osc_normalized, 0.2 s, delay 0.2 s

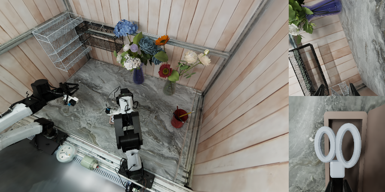R 259 -88 59, -12 24 -96, 93 36 -2, 12. L 290 248 201, 88 -35 -32, -19 35 -92, 32. Camera -42 -363 860, 54 21 -82, 38 -93 1

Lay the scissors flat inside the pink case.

[0.000, -0.003, 0.002, 0.000, 0.000, 0.000, 1.00, 0.000, 0.000, 0.000, 0.000, 0.000, 0.000, 0.31]
